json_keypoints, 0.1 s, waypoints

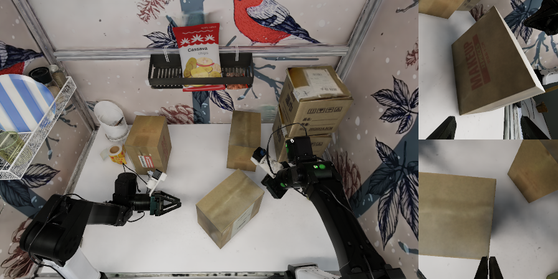R 278 -232 223, 41 37 -84, 70 -72 2, 0. L 269 69 119, 3 -98 -18, -60 -16 78, 63. Camera -116 -43 909, 65 -2 -76, -4 -100 -1
{"right": {"points": [228.8, -276.5, 323.0, 270.6, -225.0, 222.5, 284.5, -239.3, 222.9]}, "left": {"points": [265.6, 187.3, 140.7, 243.7, 62.7, 151.3, 293.5, 76.0, 86.5]}}

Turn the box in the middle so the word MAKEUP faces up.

{"right": {"points": [269.5, -301.5, 309.6, 298.7, -229.5, 217.6, 314.4, -241.7, 215.3]}, "left": {"points": [232.6, 192.0, 148.2, 214.7, 65.9, 170.7, 260.7, 81.3, 87.6]}}
